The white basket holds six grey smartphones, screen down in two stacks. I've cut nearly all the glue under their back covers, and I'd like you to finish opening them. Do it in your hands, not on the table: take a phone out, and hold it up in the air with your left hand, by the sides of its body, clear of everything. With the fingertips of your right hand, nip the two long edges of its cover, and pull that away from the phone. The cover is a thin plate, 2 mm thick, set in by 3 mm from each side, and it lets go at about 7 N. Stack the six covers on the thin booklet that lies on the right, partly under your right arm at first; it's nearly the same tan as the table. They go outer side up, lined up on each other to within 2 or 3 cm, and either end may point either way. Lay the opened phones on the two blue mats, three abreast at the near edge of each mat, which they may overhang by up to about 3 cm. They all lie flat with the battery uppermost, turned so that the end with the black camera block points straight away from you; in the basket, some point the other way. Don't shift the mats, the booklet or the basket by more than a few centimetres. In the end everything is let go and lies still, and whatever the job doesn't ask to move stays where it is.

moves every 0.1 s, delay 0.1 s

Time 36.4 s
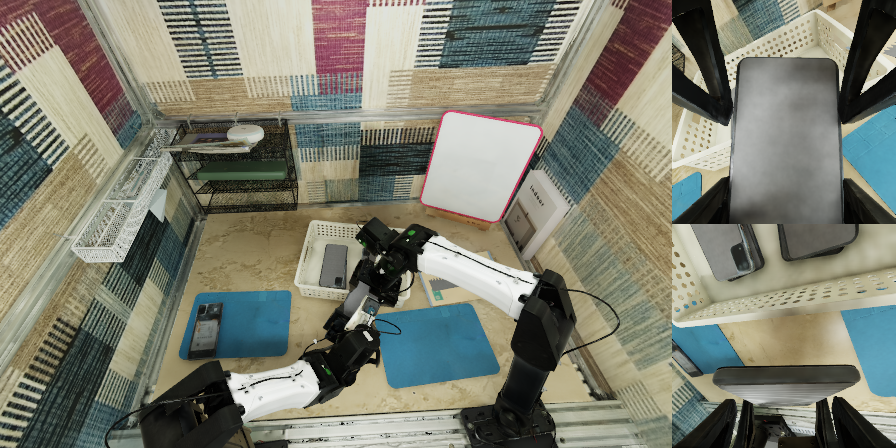C549 R514681343465593503587534463073 L508689336518546587586535463076

R501501501
R501503501
R501504501
R501504501
R502504501
R502503501
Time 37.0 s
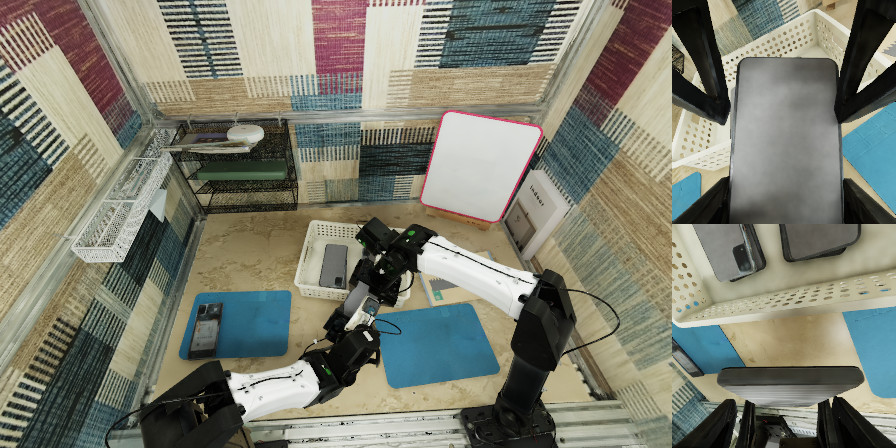C549 R514681343464593503586534463073 L508689336518547587586535463076

R502503501
R502503501
R502503501
R502503501
R501502501
R501501502 L500498500
R501500502 L500497501
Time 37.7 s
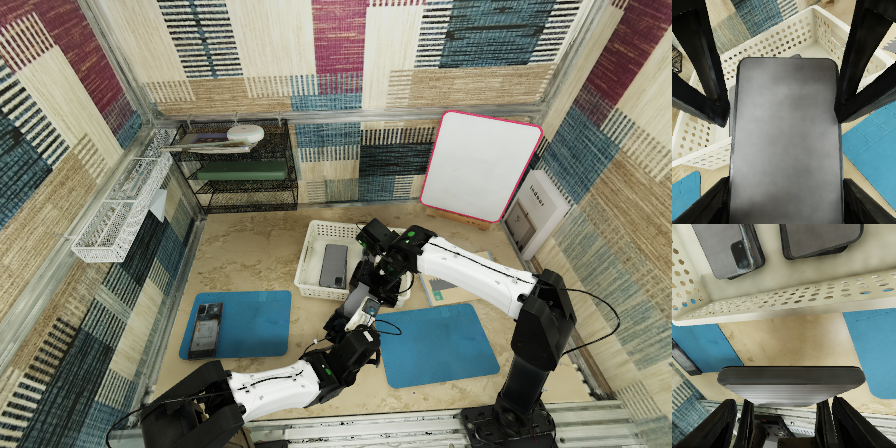C549 R514682343464593502587534464073 L508690336518548586586535462076

R501500502 L500497501
R501500502 L500497501
R501499502 L501497501
R501500502 L501497501
R501499501 L500497501
R501499501 L501497501
R501500501 L500497501
R501499501 L501497500
L500498501
L500498501
L500498501
L501498500
L501498500
L500498501
L500498501
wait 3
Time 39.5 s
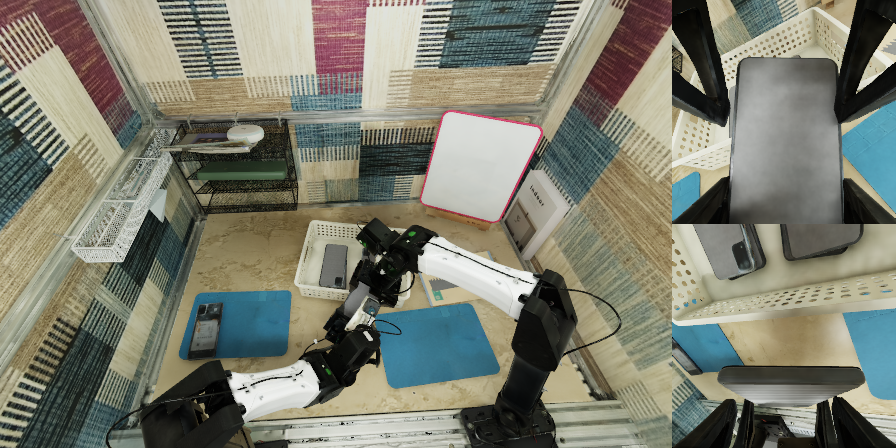C549 R514682343464593502587535464073 L508690336519547586586535462076

R501501501500501500520
R501501501500501500520
R502502500499501499511
R499501495 L497503499
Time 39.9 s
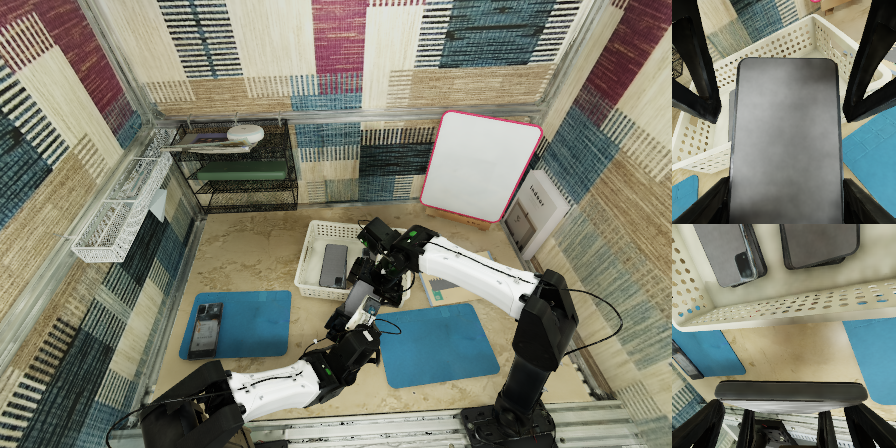C549 R515682345465593506586535464091 L509688337520545587587533463076

R495499492497498501500 L496506498498500503490
R495499492497498501500 L496506497498500504490
R496498492497498501500 L496506497498500504490
R497497493497499501500 L496506497498500503490
R497497494 L497504498
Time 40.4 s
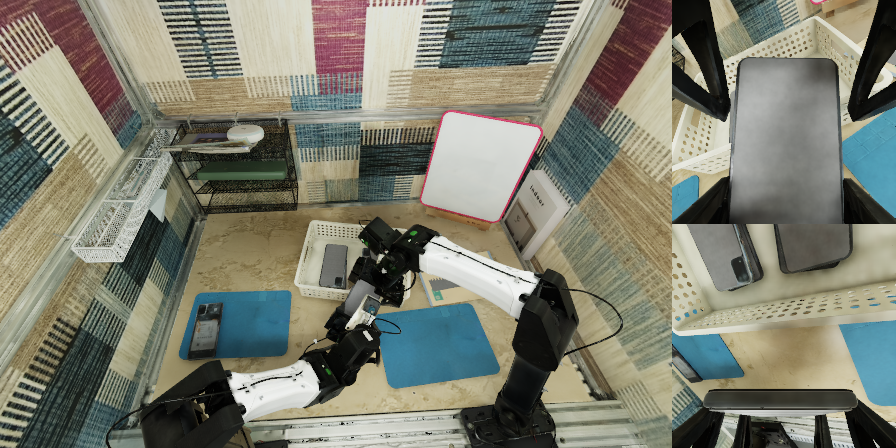C549 R516683345465594505587534463091 L509689337519545587587534463076

R497497496 L498503499
R496497497 L499502499
R496497497
R496496497
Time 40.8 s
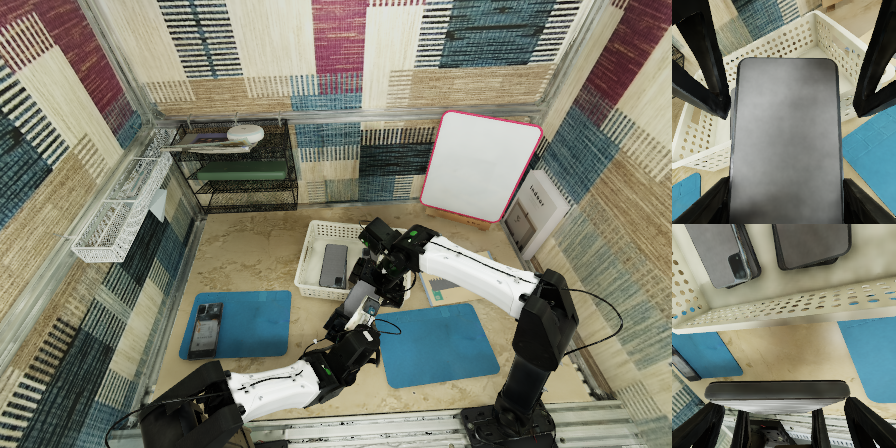C549 R516683345465594504587534463091 L508689336519546587586535463076

R496497498
R497497499
R499499500
hold
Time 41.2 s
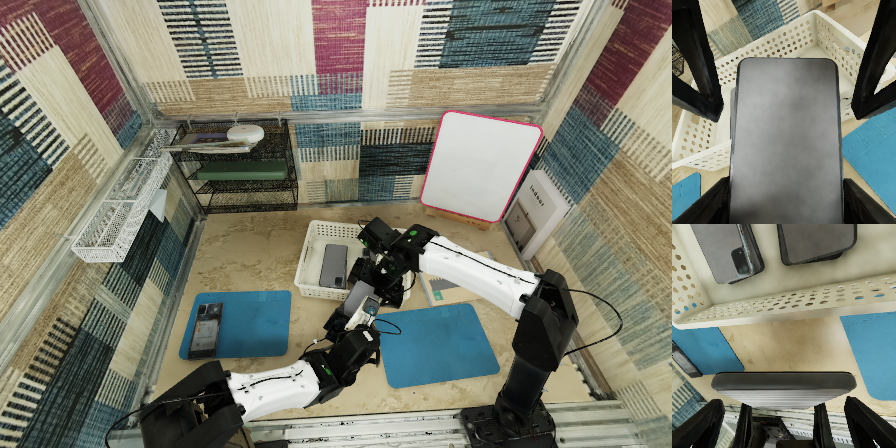C549 R515682344464593503587534464091 L508689336519546587586535463076

hold
R500500500500501499481
R500500500500501499481
R500500500500501499489
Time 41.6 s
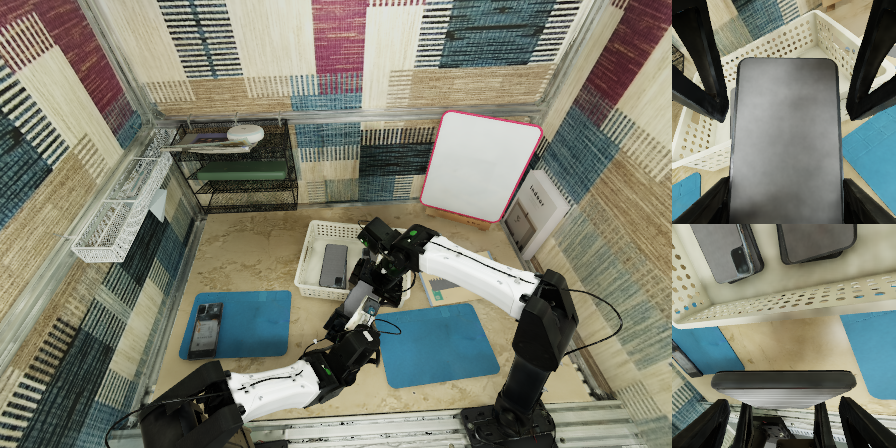C549 R515681344464593503586534463078 L508689336519546587586535463076

hold
R501502501
R501503501
R500504502
R500505503
R500505503
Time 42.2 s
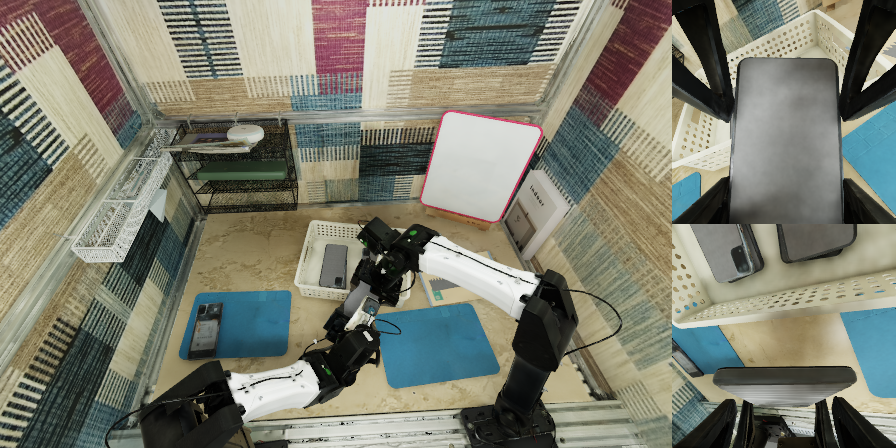C549 R515681344464593503586534463073 L508689336518547587586535463076

R500504503
R500502502
R500502502
R500502502
R500502502
R500502502
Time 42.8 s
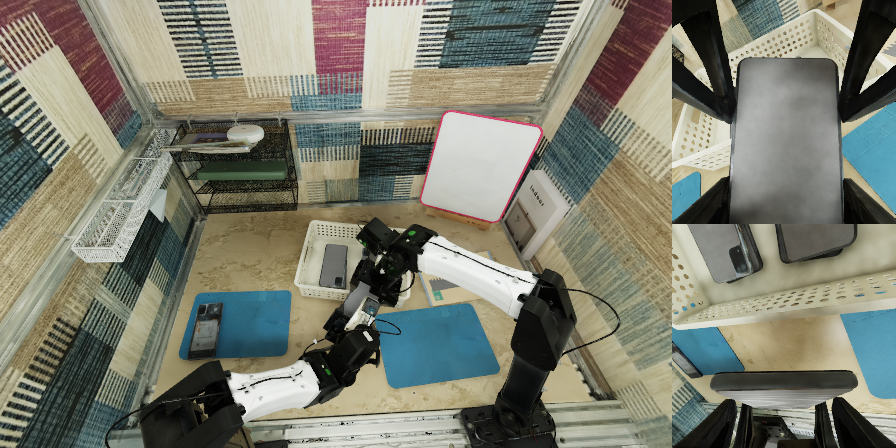C549 R515682344465593503586534463073 L508689336518547587586535463076

R501502501
R501502500
hold
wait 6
R501501500500499499487
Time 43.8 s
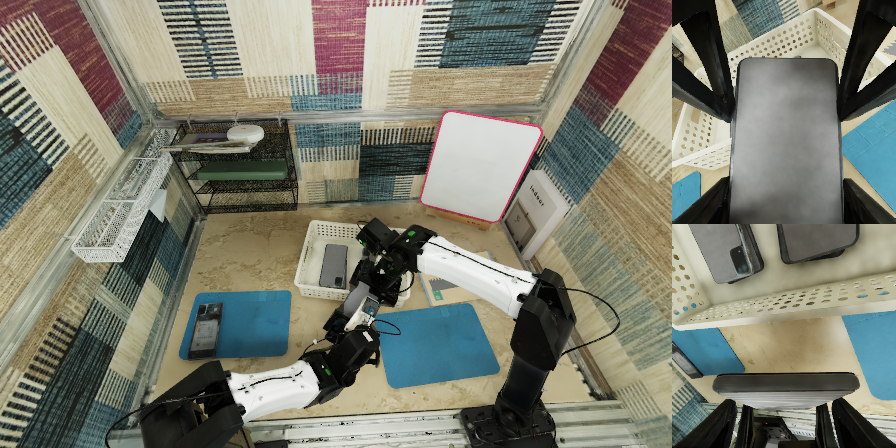C549 R515682344464593503586534463073 L508690336518547586586535463076

R501501500500500500487
R500500500500500500491
R500500500500500500492
R500500500500500500492 L501498501
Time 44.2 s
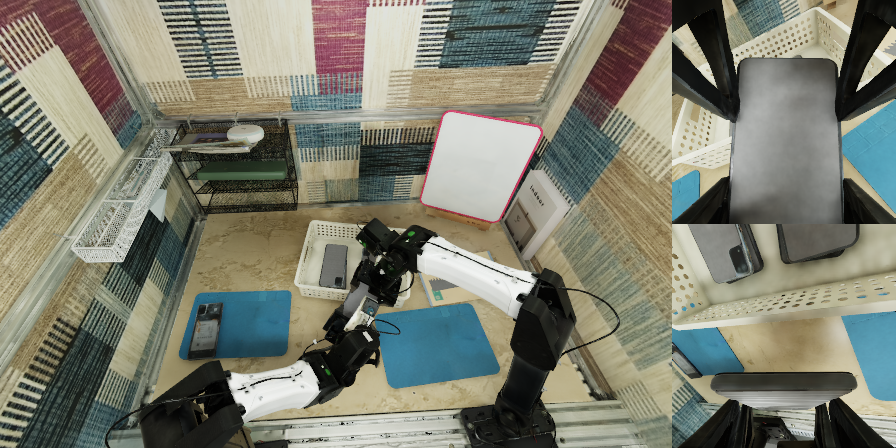C549 R515683344465593503587534463068 L508690336518547586587534463076

R500500500500500500492 L501498501
R501497498499501498490 L501500502
R501494497498502497490 L501502502
R502492496496503494490 L501504503
R503491496494505492490 L501506503
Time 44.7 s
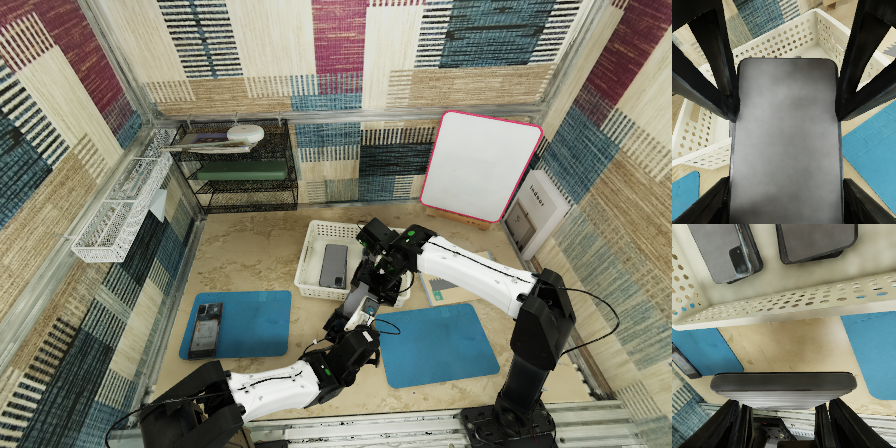C549 R515682344466594503587533463068 L508690336519546587587533463076

R503491494493506491490 L500509503
R503491492492507490490 L499511502499502502490
R504491492493506492490 L499512501499502502490
R504490491493505493490 L498513501499501503490
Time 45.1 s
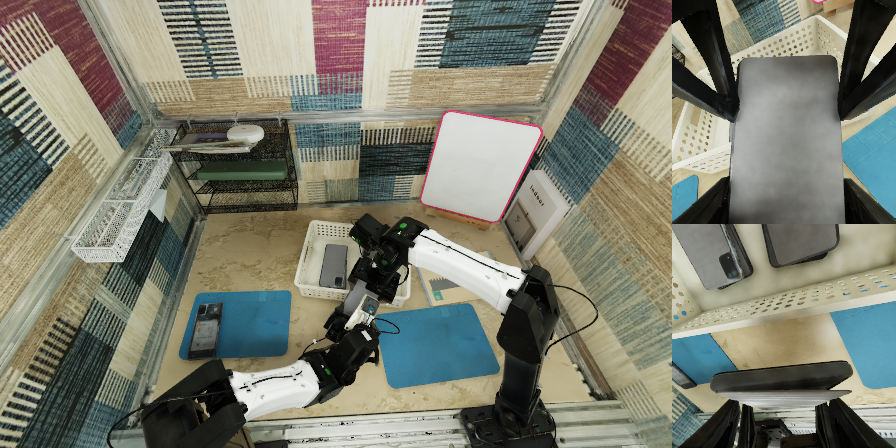C549 R515680344474597500588524458068 L508689337519545587587533464076

R505490492494504495490 L498514500498501503490
R504490493495503495490 L497515499498501503490
R507489497496502497506 L494517496497501503490
R509487500498501499500 L492520494497500504490
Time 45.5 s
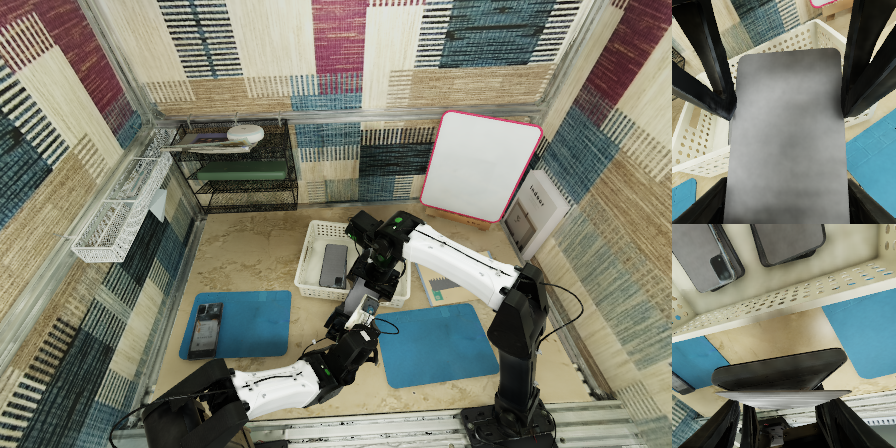C549 R515679344478598498587518454068 L509689338520543588587533464076

R515481509500499502500 L488524489497500504490
R520475517502498505500 L486525485497500503490
R532465529505498506500 L487519476497500503490
R541458534507498505500 L490509470497500502490
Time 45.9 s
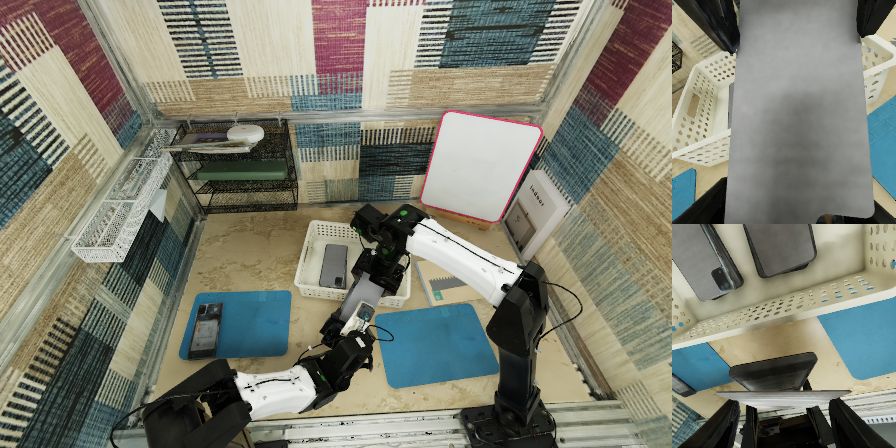C549 R520677348479598498587518454068 L505695335520546587586534463076

R551461532505502504500 L506501472494500499490
R557468527503507503500 L517503477489499499490
R564486521498514501500 L529511483482499500490
R567496520496521501500 L540514484478500500490
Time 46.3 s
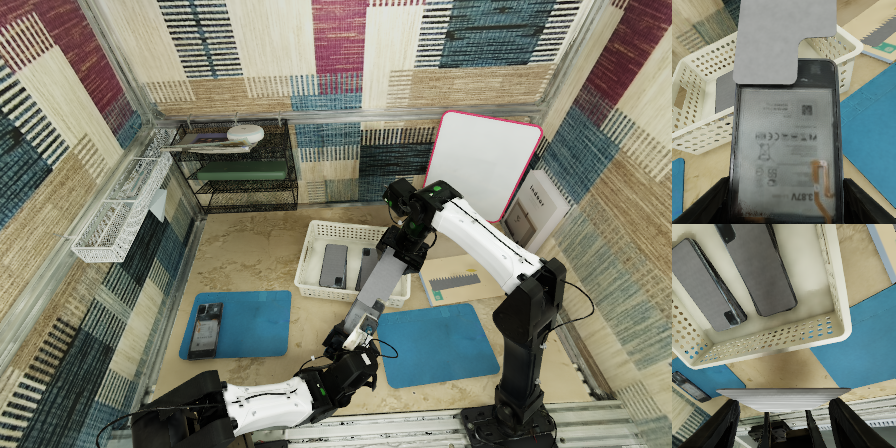C549 R536670360476597502583521448068 L510693327525549584586529458076

R567503516493524501500 L548520482474501501490
R565507515492526501500 L553524477470503501490
R562507515492527502500 L555529475468503501490
R560509514490527502500 L554532474466504502490
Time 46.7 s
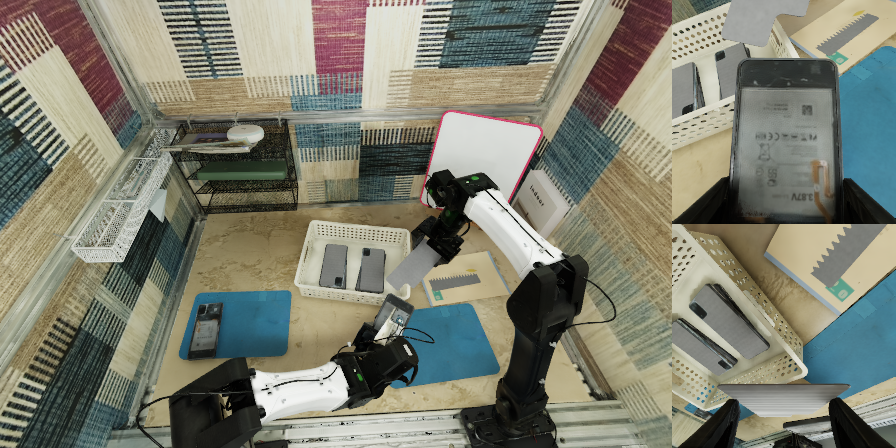C549 R560673368479598502566515426068 L530692324531562572586514451076

R559513514489528503500 L538544480471503504490
R559517516487528503500 L524552485477502506490
R556519515488528504500 L506557491484501507490
R554519516489527504500 L499556496489500507490
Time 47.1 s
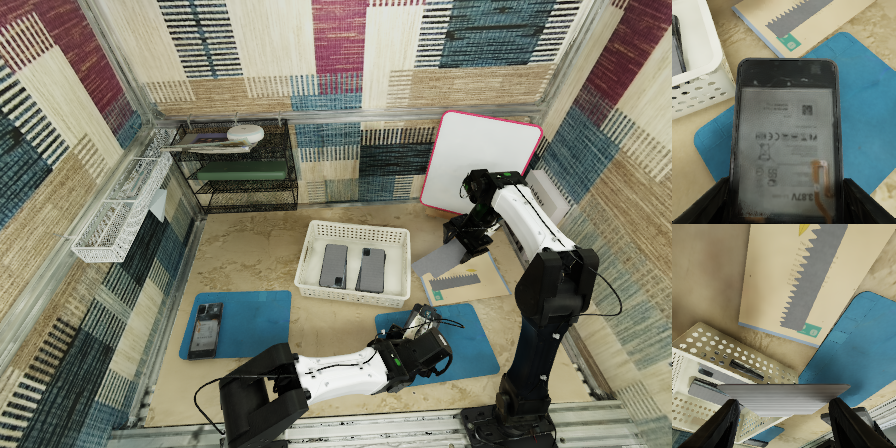C549 R582680375480598499540507409068 L546700321535575556584501446076

R540526509491520505500 L498543499493500505490
R527533506493514507500 L498533502496499503490
R512541502495507508500 L496524501497499502490
R505547501497504509500 L494520499497499503490
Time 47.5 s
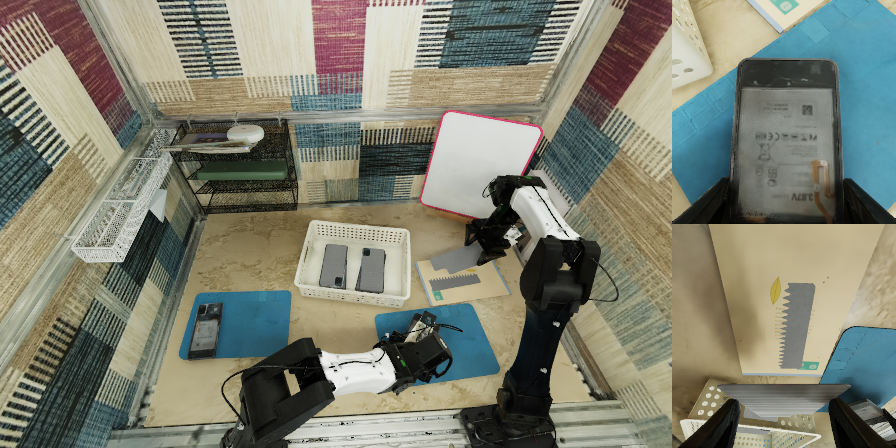C549 R597690378477597495520499402068 L547710321534578552584500445076

R501545503499502510500 L491518497496499504490
R501539505501501510500 L490519497496499505490
R500529507502500510500 L489519497496499506490
R499524506502500509500 L489519497496499506490
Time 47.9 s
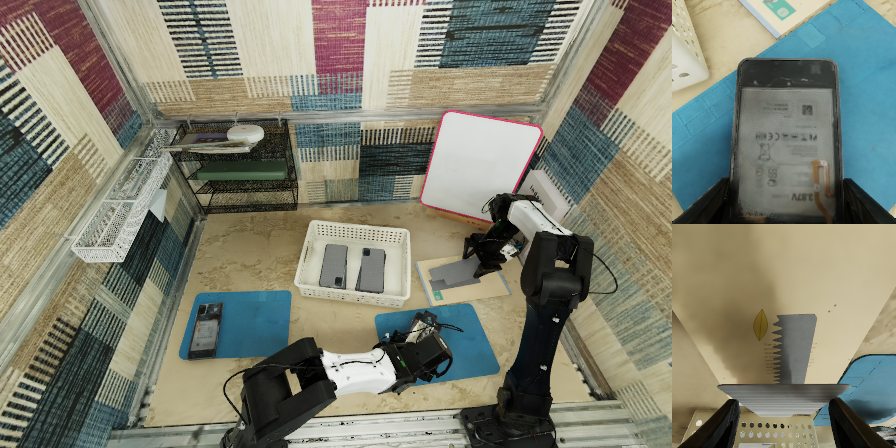C549 R599706378471595491517496402068 L548710321536578552584499445076

R498521504501500510500 L489518496496499506490
R497521501500500511500 L490514496496499505490
R496514500500500509500 L493508497497500503490
R496507499499500507500 L496503498
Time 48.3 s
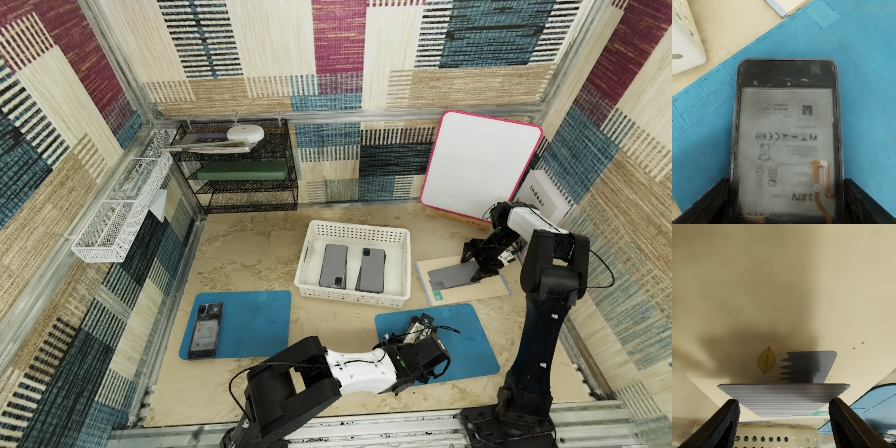C549 R600713379465593493517499401068 L546714320532580550584500446076

R495501499500499504500
R496500498499499504500
R496500498499500503500
R496500498498500503500 L501498501
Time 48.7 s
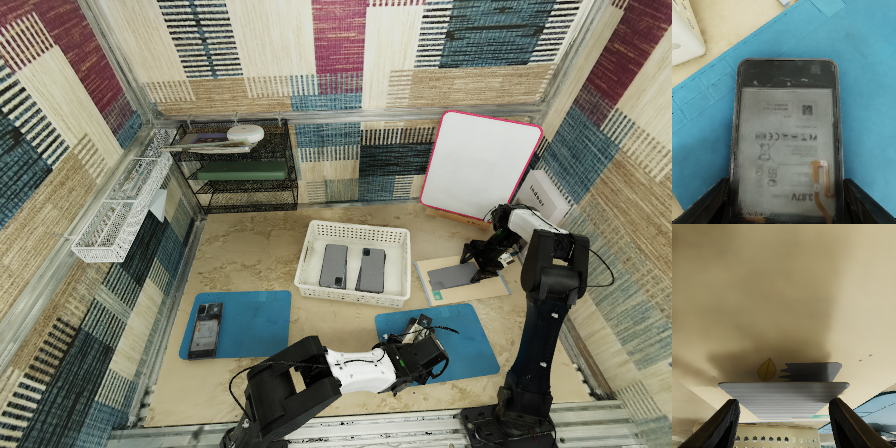C549 R600714379463593493518500402068 L545715320531581549584500446076

R496500498498500503500 L501498500
R497499498 L501498500
R498498498 L501498501
R500497499 L501498501
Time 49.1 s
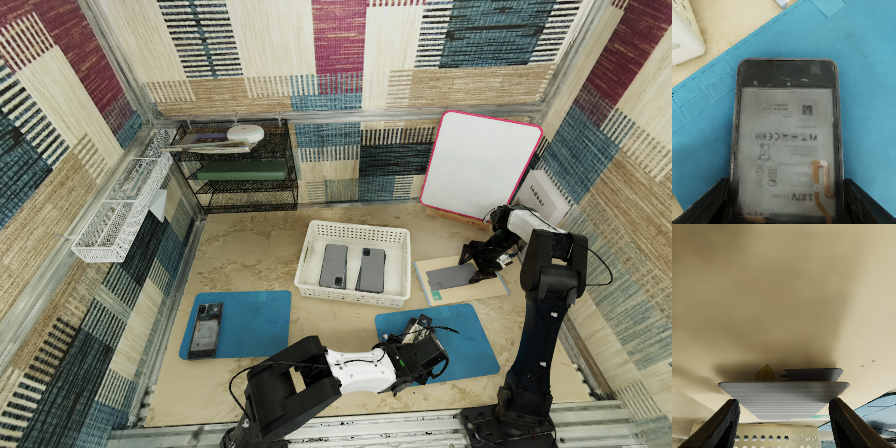C549 R599715379460592492518499402068 L545715320531581549584500446076

R500496500 L501498500
R501497500 L501498501
R500498500 L501498501
L501498501
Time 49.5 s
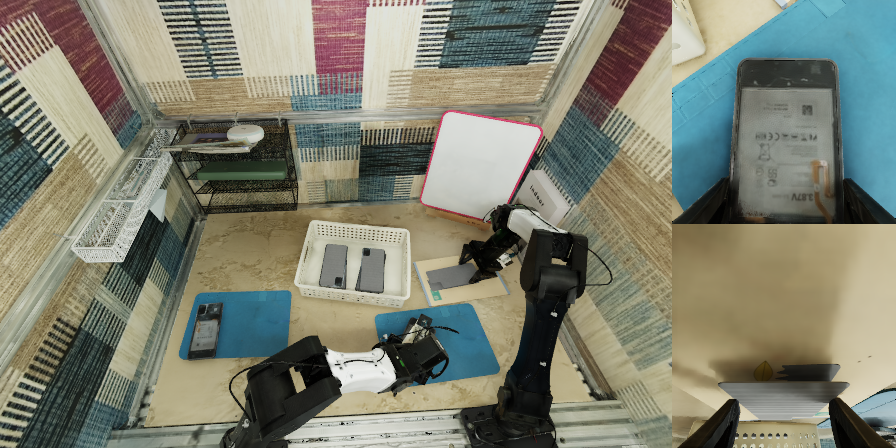C549 R599714379460591492518499402068 L545715320531581549584500446076

L501498501
hold
L501498501
L501498501
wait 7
R501499501501500500518 L501503500
R501499500501500500518 L501508500
R499482500502500494518 L501509500
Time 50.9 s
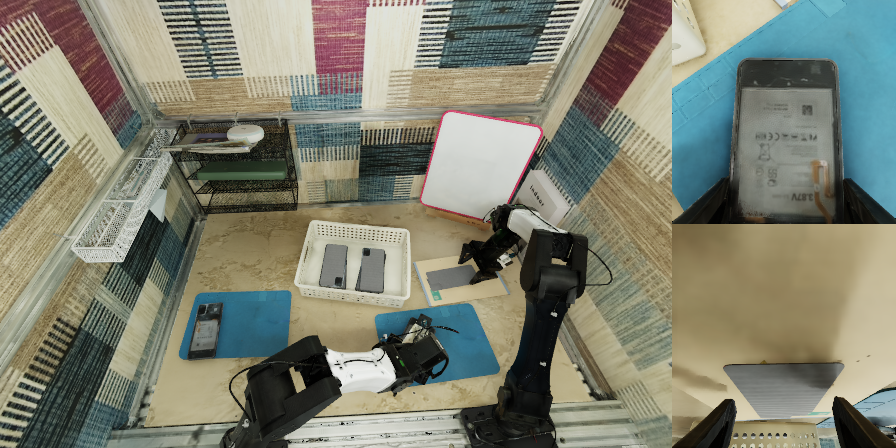C549 R598714379460591491518499402079 L545715320531581549584500446076

R497464500503500488507 L501510500
R494450496505495483500 L499511499500500501514
R491440492506489479500 L498512499500500501510
R487455478508469482500 L497495498500500502507
